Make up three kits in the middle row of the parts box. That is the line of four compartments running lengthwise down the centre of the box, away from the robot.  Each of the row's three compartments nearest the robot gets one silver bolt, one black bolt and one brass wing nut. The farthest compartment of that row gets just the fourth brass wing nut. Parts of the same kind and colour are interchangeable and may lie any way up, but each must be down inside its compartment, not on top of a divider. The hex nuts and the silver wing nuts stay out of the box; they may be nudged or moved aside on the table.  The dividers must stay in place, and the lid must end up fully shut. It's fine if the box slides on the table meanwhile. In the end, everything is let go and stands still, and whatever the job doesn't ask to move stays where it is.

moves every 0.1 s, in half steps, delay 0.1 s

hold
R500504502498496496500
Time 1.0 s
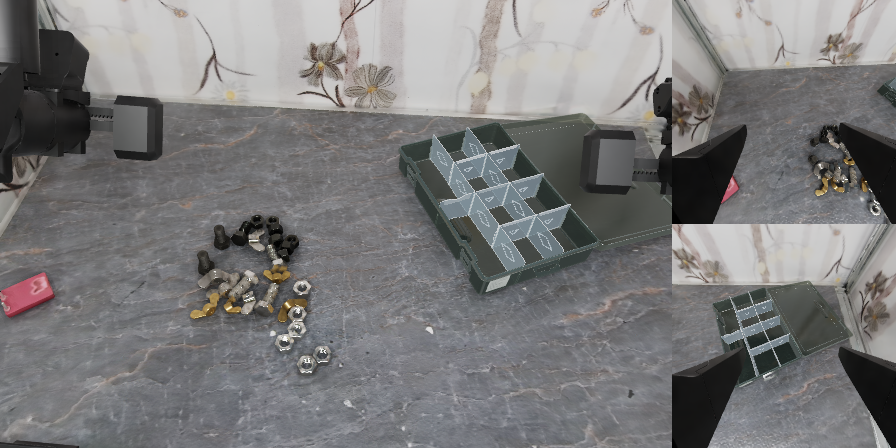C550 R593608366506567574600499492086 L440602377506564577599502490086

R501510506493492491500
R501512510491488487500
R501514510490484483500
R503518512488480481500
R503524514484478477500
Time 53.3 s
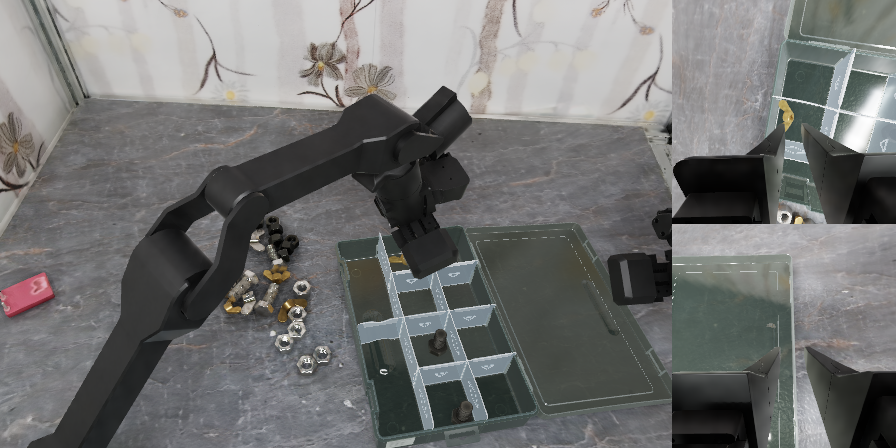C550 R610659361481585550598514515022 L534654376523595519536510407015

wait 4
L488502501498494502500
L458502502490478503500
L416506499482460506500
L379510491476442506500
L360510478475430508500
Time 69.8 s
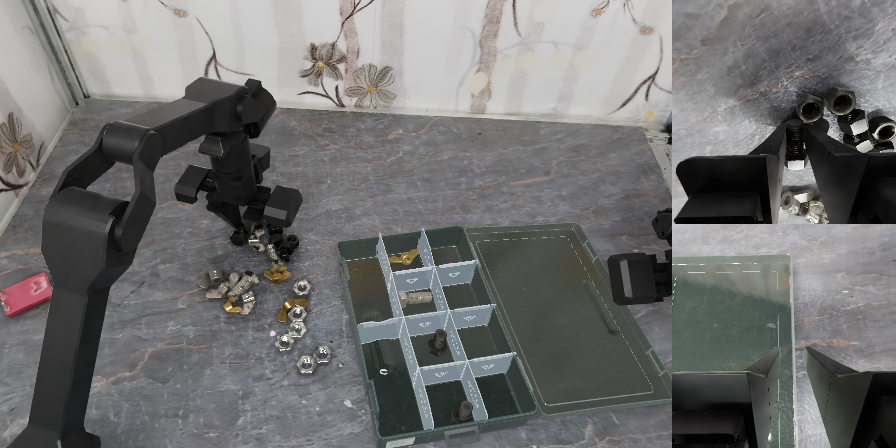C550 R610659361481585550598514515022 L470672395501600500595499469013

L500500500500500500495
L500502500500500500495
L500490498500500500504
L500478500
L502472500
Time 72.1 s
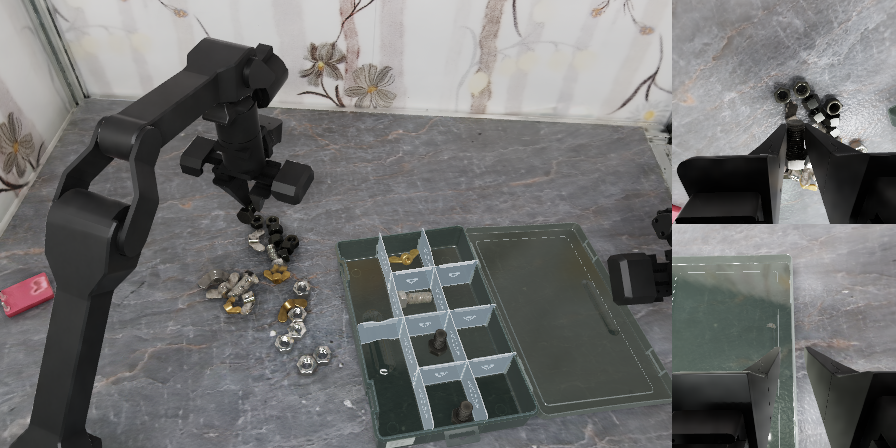C550 R610659361481585550598514515022 L484657391506600501588496452013

L728472396514598475500
L723470368514600475500
L694472357512592475500
L647476369510574479500
L587482412507546485500
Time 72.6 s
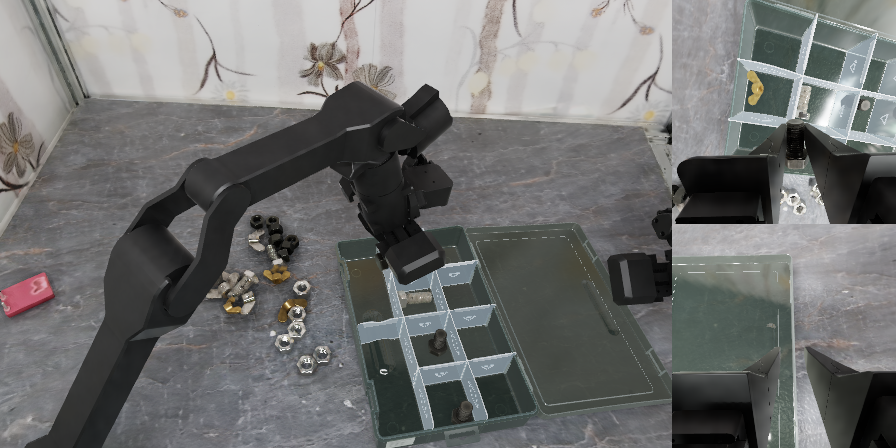C550 R610659361481585550598514515022 L531651362526597498531490405013

L531494465503518494500
L504498496
hold
hold
hold
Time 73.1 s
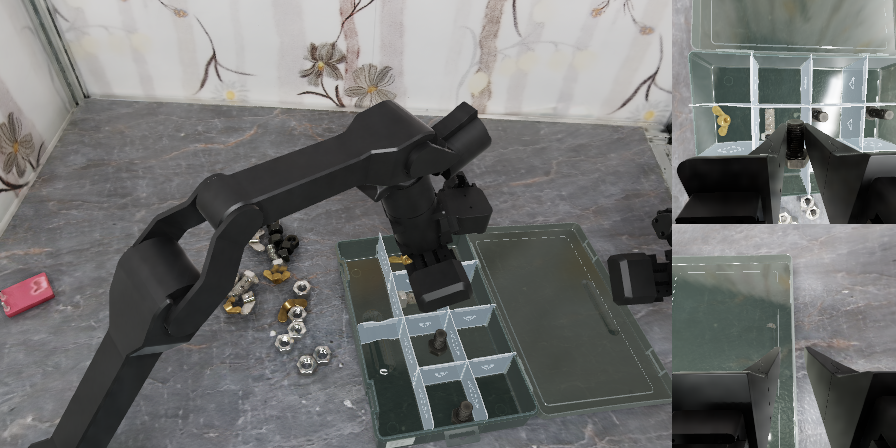C550 R610659361481585550598514515022 L539649355530595497517491402013

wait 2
L504510498
L506522495
L504526498
L502528500
L500528500
L498528502
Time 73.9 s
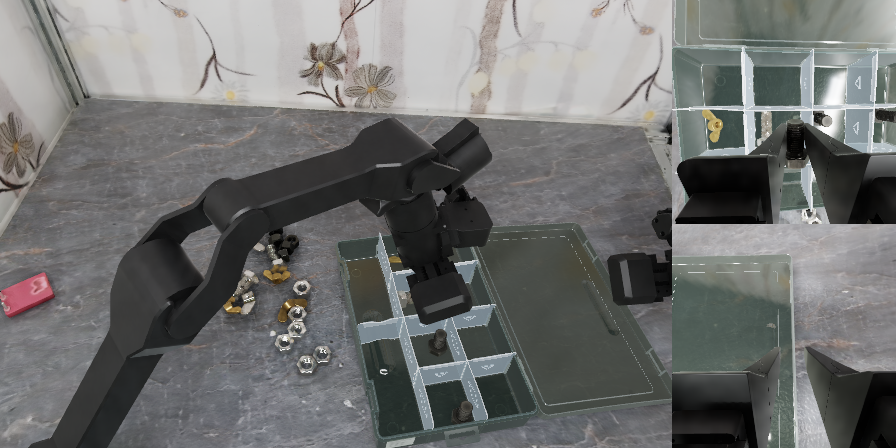C550 R610659361481585550598514515022 L539655354530595496517491402013

L500526502
L500526500
L500526500
L500530500
L500528500
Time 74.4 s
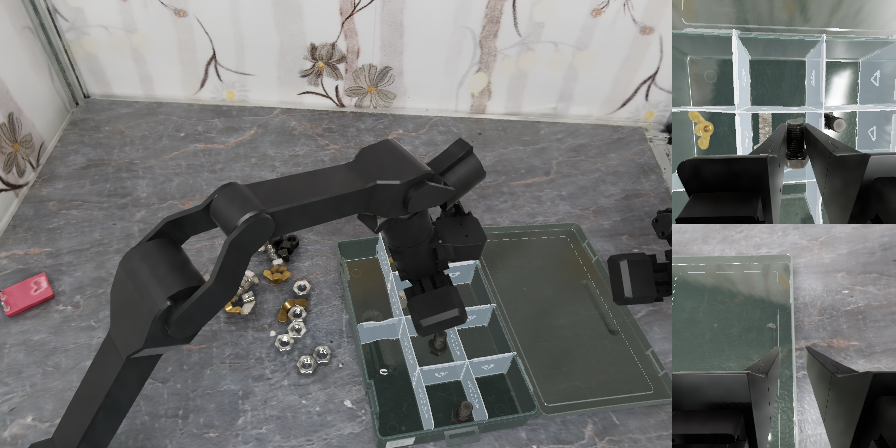C550 R610659361481585550598514515022 L539661354530595497517491402013

L500526500
L500520500
L500514500
L500506500500500500514
L500502500500500500505
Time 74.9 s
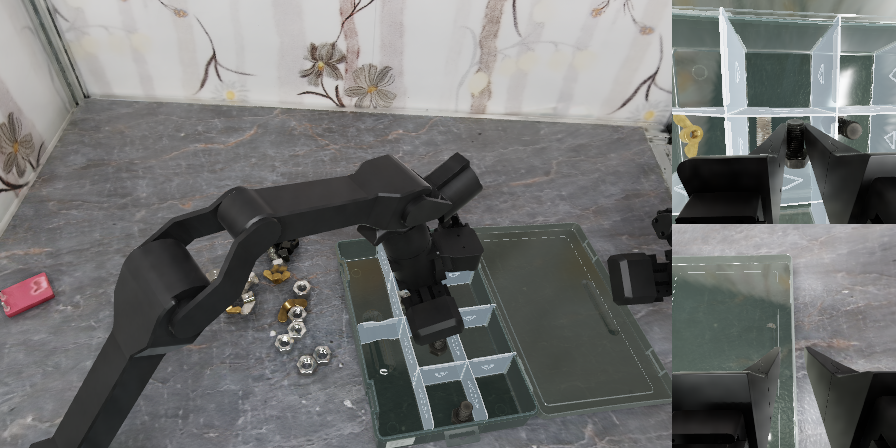C550 R610659361481585550598514515022 L539666354530595497517491402016

hold
L500500502500500500493
L500500500500500500507
hold
hold
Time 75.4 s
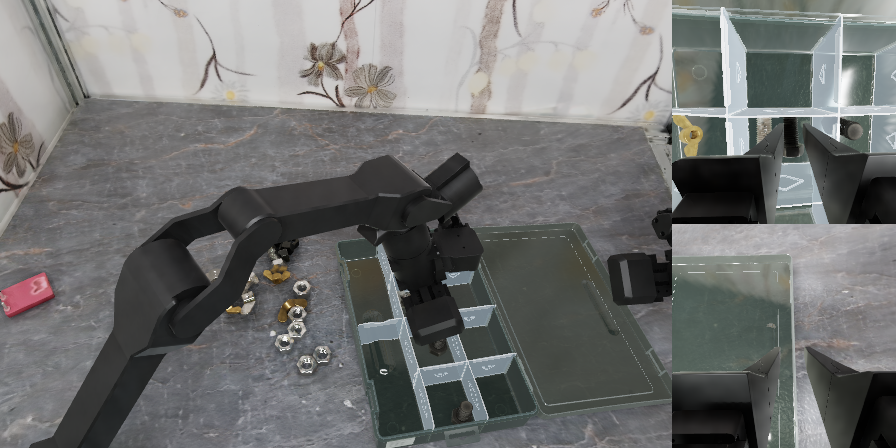C550 R610659361481585550598514515022 L539667354530595496517491402017

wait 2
L500492500
L500484500
L500476500
L500472502
L500476500
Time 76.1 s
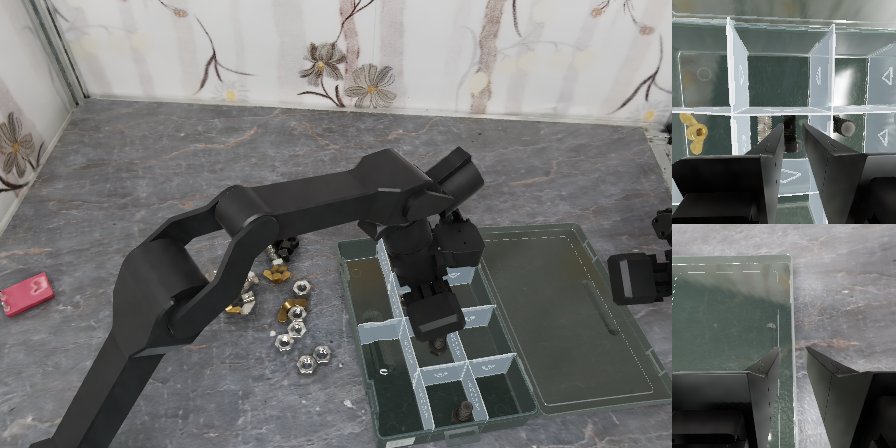C550 R610659361481585550598514515022 L539663354530595496517491402017

L498476500
L500472500
L500468500
L500470500
L500474500
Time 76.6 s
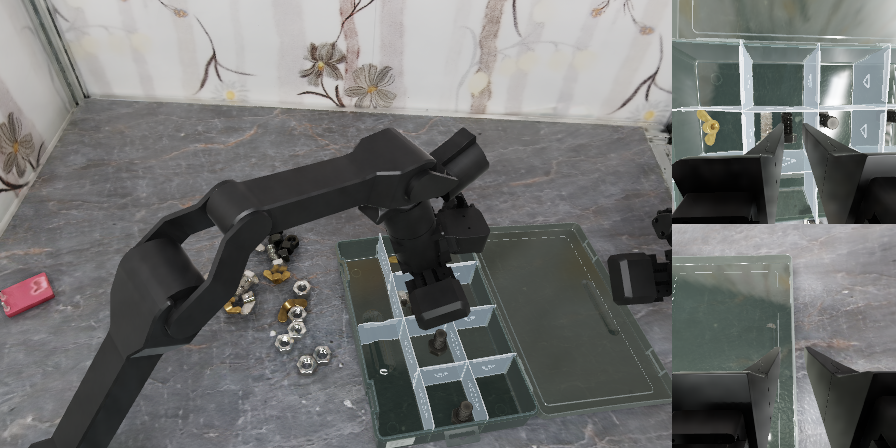C550 R610659361481585550598513515022 L539656354530595496517491402017

L498488500
hold
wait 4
L500500500498498500500
L494500503498492502500
L486502505496486502500
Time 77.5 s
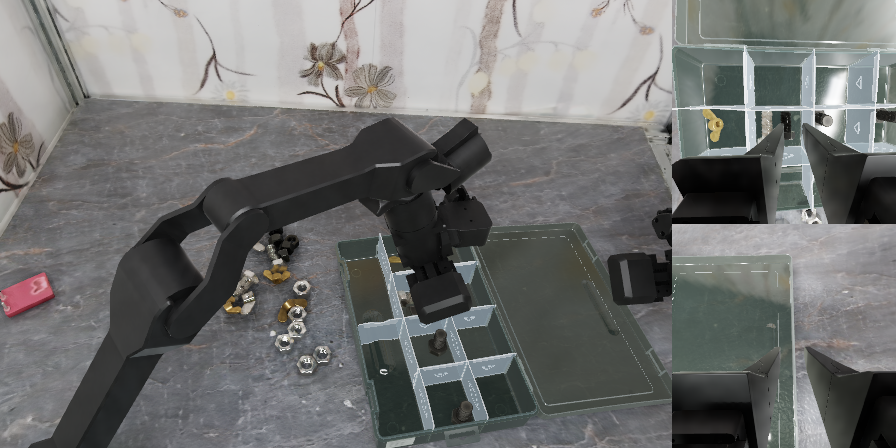C550 R610659361481585550598513515022 L539654354530595496518491402017

L480502506494478505500
L475500508492470505500
L469500509490462505500
L463502509488456505500
L459502512489452507500
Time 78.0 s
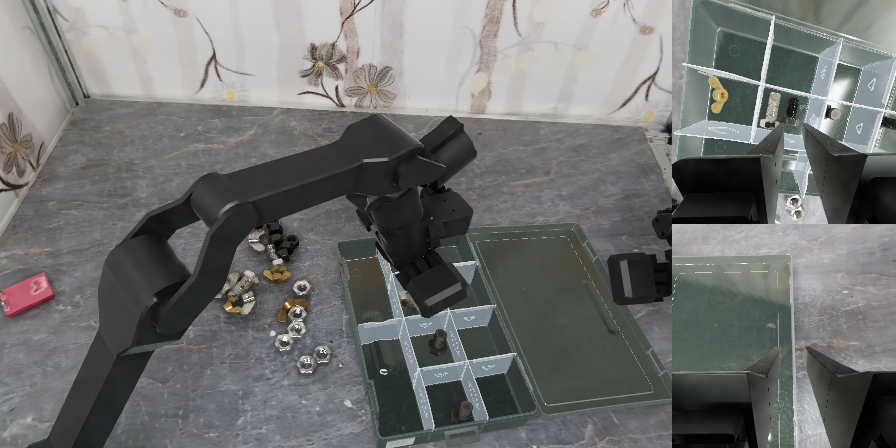C550 R610659361481585550598513515022 L533654356527596498541486410017

L457504512489448509500
L453504508487444509500
L449504509487440509500
L445502509489436509500
L446504507489436507500
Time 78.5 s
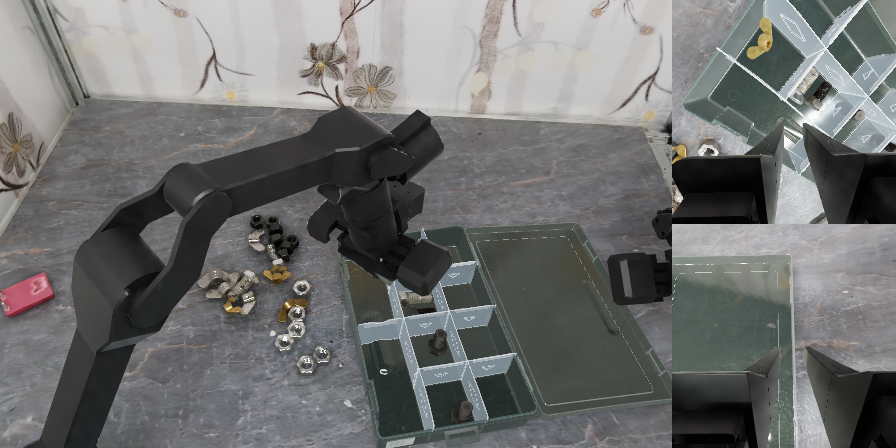C550 R610659361481585550598513515022 L520655359519598499582484445017

L444504505489436507500
L444504503489434509500
L446504503491436509500
L446504501493436509500
L448504499493438509500
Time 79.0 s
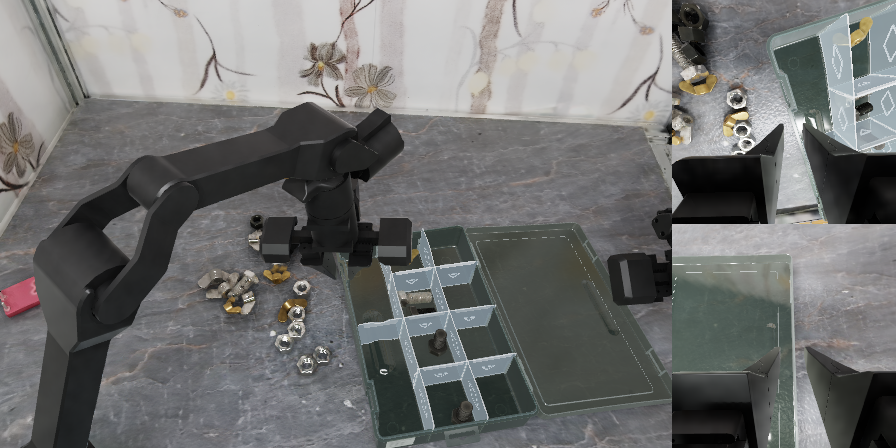C550 R610659361481585550598514515022 L508655360512599500599488494017

L450502498495442506500
L451504496495444506500
L455504496495448506500
L461504495497454506500
L465504495497458506500
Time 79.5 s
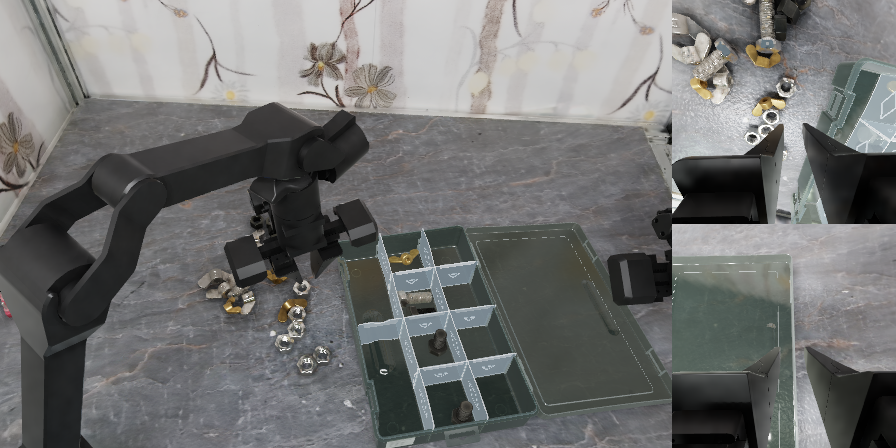C550 R610659361481585550598514515022 L496656360506600501591495541017

L471502492499466506500
L478500496498472504500
L482502498498480502500
L490500499500488500500
L496500496
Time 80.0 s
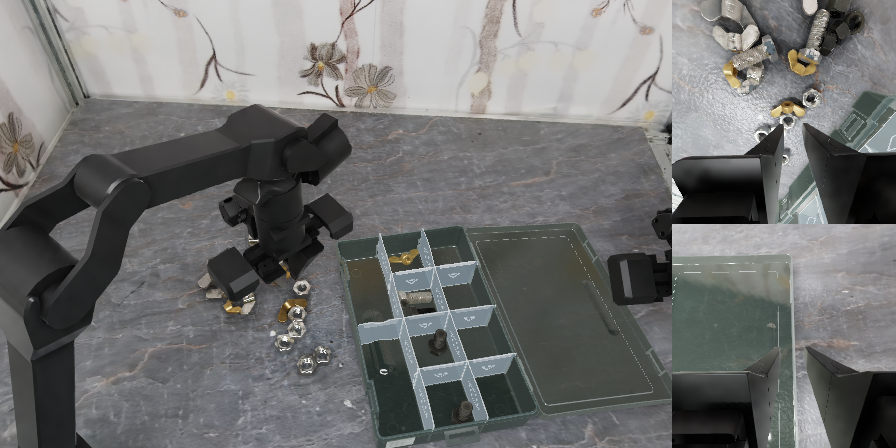C550 R610659361481585550598514515022 L490656359501600501578499562017

hold
hold
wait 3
L500512500500500500509
L500524500500500500509
L498528500500500500505
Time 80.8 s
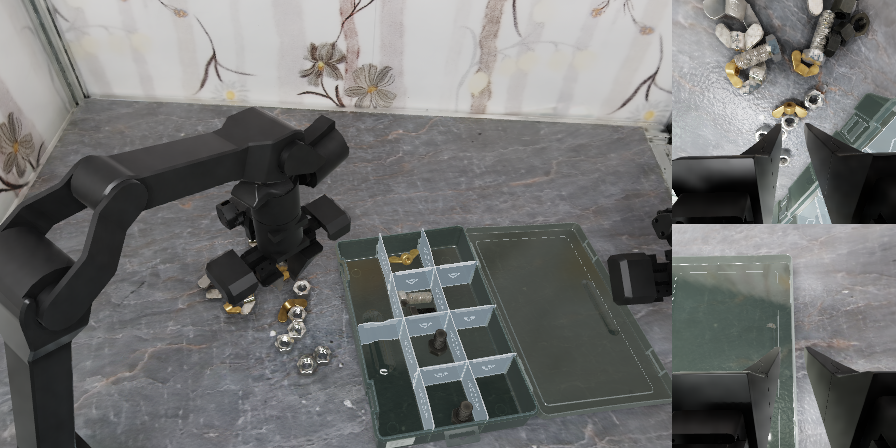C550 R610659361481585550598514515022 L489658359502600501578498563027

L500530500
L500530498
L500522500
L500518500
L498518500
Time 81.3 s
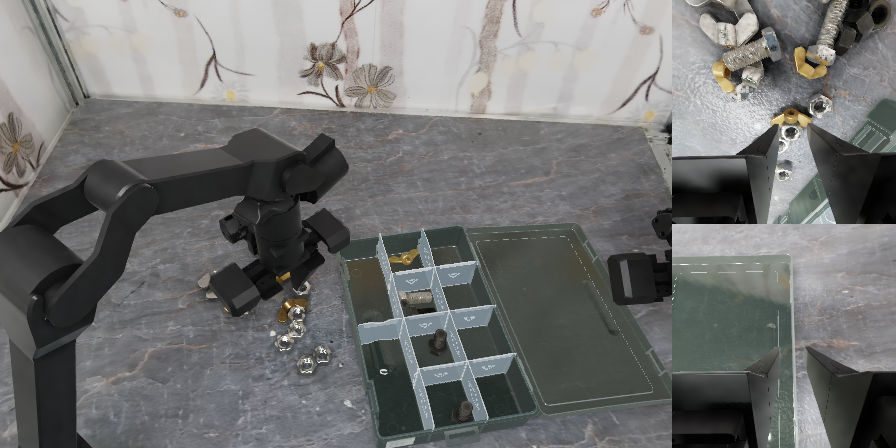C550 R610659361481585550598514515022 L489664358502600501578498563025

L498522500
L500522500
L500520500
L500518500
L500514500
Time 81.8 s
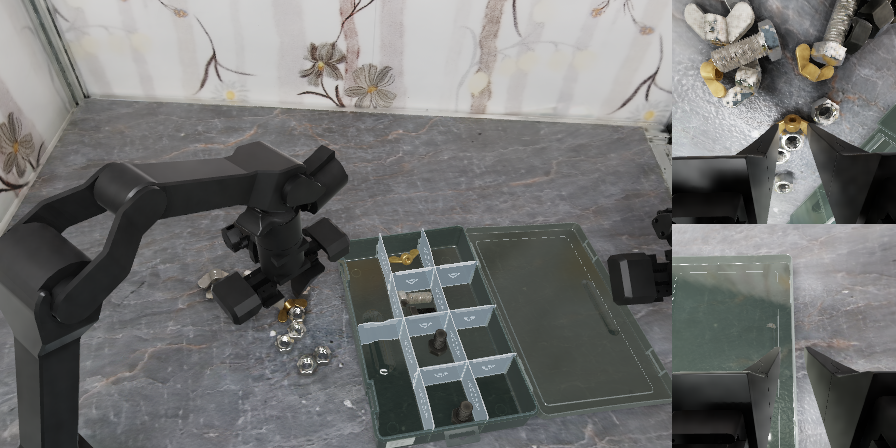C550 R610659361481585550598514515022 L489668358502600501578498563025

L500510500
L500506500498500500494
L500502500500500502494
L500502500500500500488
L500500500500500500490
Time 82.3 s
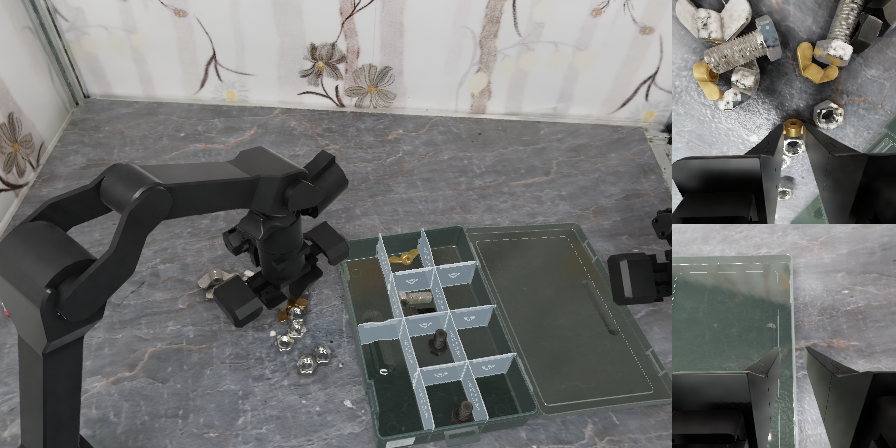C550 R610659361481585550598514515022 L489670358501600501578498563016

L500500500500500500491
L500500502500500500492
L500500500500500500493
L500500498500500500495
L500500500500500500504
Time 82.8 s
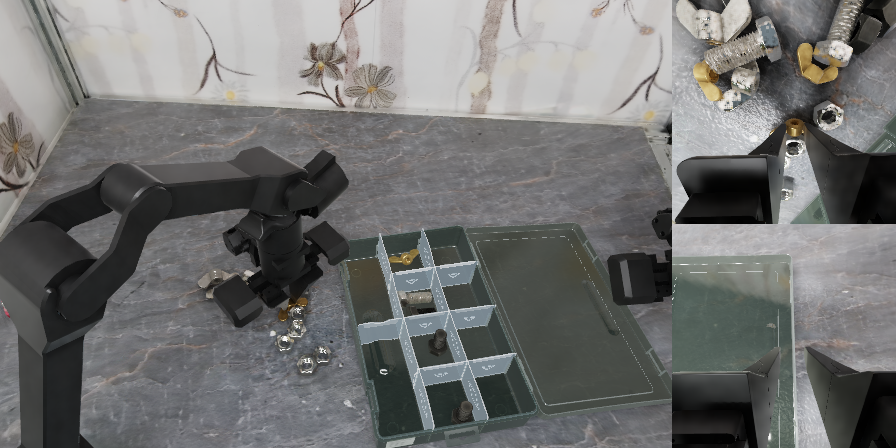C550 R610659361481585550598514515022 L489670359501600501578499563013

L500490500
L500478500
L498470500
L502468500
L500470500
